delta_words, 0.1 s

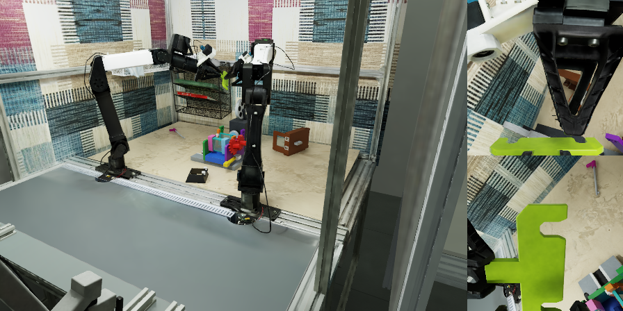R -11 217 1380, -76 45 46, 64 66 41, 46. L -66 190 1387, 94 30 17, -4 58 -82, 17. Camera 576, 0 37 93, 100 0 0

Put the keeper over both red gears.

R right 23 up 14 near 21 tipaway 3 ccw 2 tipright 1 open 1 L left 1 down 2 near 1 tipaway 0 close 13
